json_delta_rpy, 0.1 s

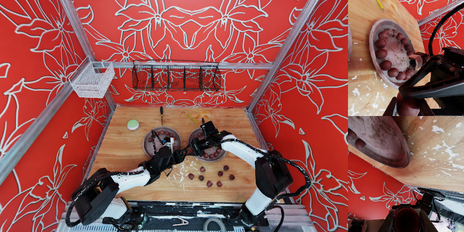R 287 -12 131, -7 79 -61, -79 -42 -45, 29. L 280 3 135, 60 -72 -35, -18 -55 81, 29. Camera -92 60 861, 66 0 -75, 1 -100 1

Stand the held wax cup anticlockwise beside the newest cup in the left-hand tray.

{"right": {"grip": 0.24}, "left": {"position": {"x": -0.1, "y": -0.3, "z": -0.4}, "rotation": {"roll": 0.0, "pitch": 0.4, "yaw": -0.1}, "grip": 0.24}}
